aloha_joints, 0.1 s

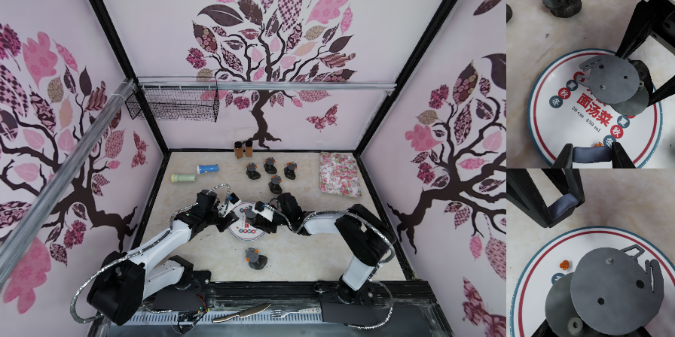R joints 42 102 41 21 -31 -22, 245 40 69, 13 83 -55, 99 -16 -1, 55. L joints -23 61 27 -15 25 18, 236 138 109, 42 -60 -68, -78 -62 7, 29. Camera -145 37 903, 63 4 -78, 7 -100 1
[-0.407, 1.060, 0.477, -0.257, 0.429, 0.320, 0.31, 0.741, 1.782, 0.721, 0.366, -0.541, -0.388, 0.59]

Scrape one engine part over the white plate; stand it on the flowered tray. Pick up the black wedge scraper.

[-0.222, 1.085, 0.504, -0.301, 0.772, 0.614, 0.00, 0.745, 1.777, 0.713, 0.345, -0.528, -0.392, 0.15]
